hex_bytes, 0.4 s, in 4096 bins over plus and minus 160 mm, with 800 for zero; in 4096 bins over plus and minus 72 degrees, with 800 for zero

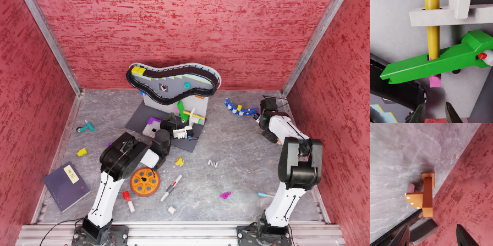R 458 862 544, 62 75 22, 57 -62 54, 53. L -36 852 624, 19 1 98, -1 100 -1, 25. Camera 962, 2 82 57, 100 -3 0

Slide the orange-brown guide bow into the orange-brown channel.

7FB7F69038067FC8156AE800800800800800800BB1
